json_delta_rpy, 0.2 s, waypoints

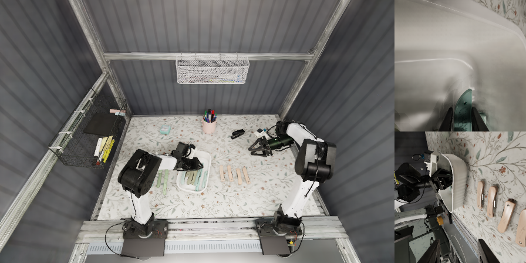R 326 -225 164, -4 86 -51, -4 -51 -86, 39. L 311 47 27, 16 -69 -70, -21 -72 66, 18. Camera -129 68 880, 64 -1 -77, -2 -100 0

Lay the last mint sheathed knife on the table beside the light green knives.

{"right": {"position": {"x": -0.2, "y": 0.0, "z": 0.0}, "rotation": {"roll": 0.0, "pitch": -0.1, "yaw": 0.1}, "grip": 0.44}, "left": {"position": {"x": 6.3, "y": -13.0, "z": 32.2}, "rotation": {"roll": -1.1, "pitch": -3.2, "yaw": -1.2}, "grip": 0.00}}
